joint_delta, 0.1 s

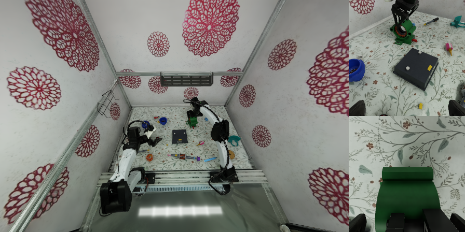R joints 19 136 130 -67 2 9, 508 -132 113, 34 6 -94, 17 -98 0, 93. L joints 4 56 33 -16 53 32, 263 188 188, 53 -76 -37, -83 -56 -1, 93. Camera -137 65 878, 65 -1 -76, -2 -100 0

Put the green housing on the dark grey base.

R500500499500500498500
